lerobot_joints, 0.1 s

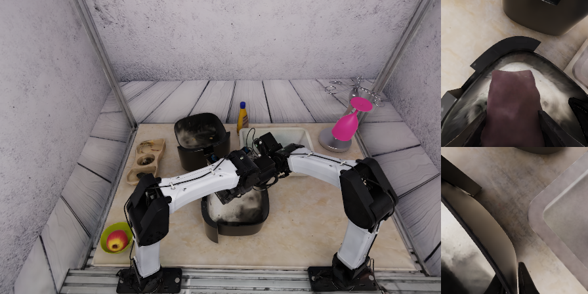R joints 33 103 71 -35 -10 -13, 335 -55 96, 24 36 -90, 74 -67 -7, 10. L joints -59 105 92 -77 -30 -99, 251 54 174, 44 26 -86, 63 -77 9, 53. Camera -176 53 880, 65 2 -76, 0 -100 -3
{"right_j1.pos": 33.0, "right_j2.pos": 102.9, "right_j3.pos": 71.3, "right_j4.pos": -35.3, "right_j5.pos": -10.0, "right_j6.pos": -12.6, "right_grip.pos": 12, "left_j1.pos": -58.7, "left_j2.pos": 105.1, "left_j3.pos": 92.5, "left_j4.pos": -77.3, "left_j5.pos": -29.9, "left_j6.pos": -99.3, "left_grip.pos": 62}

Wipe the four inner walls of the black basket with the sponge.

{"right_j1.pos": 32.9, "right_j2.pos": 102.6, "right_j3.pos": 71.7, "right_j4.pos": -35.1, "right_j5.pos": -11.0, "right_j6.pos": -12.0, "right_grip.pos": 0, "left_j1.pos": -58.1, "left_j2.pos": 104.3, "left_j3.pos": 91.2, "left_j4.pos": -76.3, "left_j5.pos": -29.3, "left_j6.pos": -98.3, "left_grip.pos": 15}
